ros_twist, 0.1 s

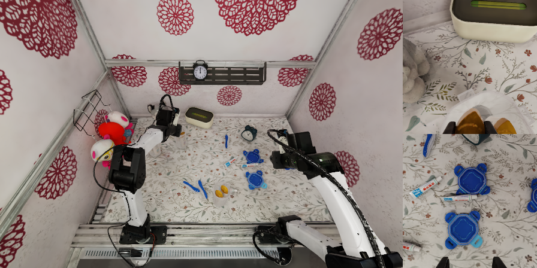R 247 -270 263, 57 4 -82, 8 -100 0, 32. L 517 191 153, 69 -20 -69, -30 -95 -3, 22. Camera -130 53 879, 64 0 -77, 0 -100 0

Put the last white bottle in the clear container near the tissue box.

right_twist: {linear: {x: 0.000, y: 0.000, z: 0.000}, angular: {x: 0.00, y: 0.00, z: 0.00}}
right_gripper: {position: 0.032}
left_twist: {linear: {x: 0.000, y: 0.000, z: 0.000}, angular: {x: 0.00, y: 0.00, z: 0.00}}
left_gripper: {position: 0.018}
